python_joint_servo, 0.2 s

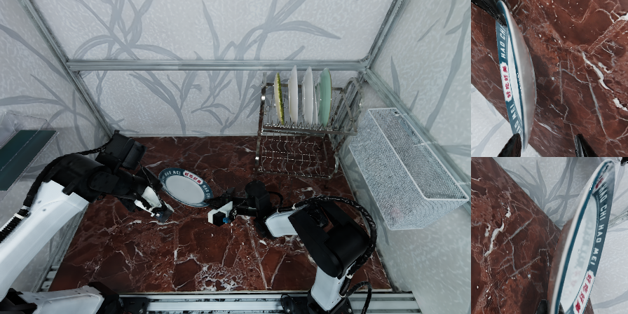R joints 34 106 39 55 -44 -60, 294 33 141, 20 97 -15, 63 -1 78, 6. L joints -25 77 83 -72 3 106, 263 170 250, 33 -22 -92, -68 62 -39, 40. Camera -49 -59 799, 64 0 -77, 0 -100 0
right.servo_j([0.593, 1.842, 0.677, 0.953, -0.769, -1.054])
right.gripper.move(0.006)
left.servo_j([-0.441, 1.337, 1.448, -1.256, 0.050, 1.847])
left.gripper.move(0.040)

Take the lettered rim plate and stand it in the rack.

right.servo_j([0.526, 1.718, 0.638, 0.873, -0.799, -0.990])
right.gripper.move(0.000)
left.servo_j([-0.384, 1.309, 1.479, -1.344, 0.072, 1.894])
